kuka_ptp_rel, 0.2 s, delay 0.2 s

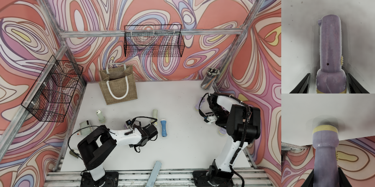R joints -10 114 78 -74 41 -63, 268 -468 84, -38 -60 -71, 86 -51 -3, 36. L joints -54 100 52 -41 -33 -85, 234 130 27, 44 30 -85, 52 -85 -3, 64. Camera -94 65 882, 63 1 -78, -1 -100 -2

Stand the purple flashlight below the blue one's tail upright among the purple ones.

R: PTP_REL {A1 0.06, A2 -0.05, A3 -0.04, A4 -0.06, A5 -0.02, A6 0.08}
R: GRIP(0.0)
L: PTP_REL {A1 -0.02, A2 -0.05, A3 -0.01, A4 -0.05, A5 0.00, A6 -0.06}
L: GRIP(64.1)
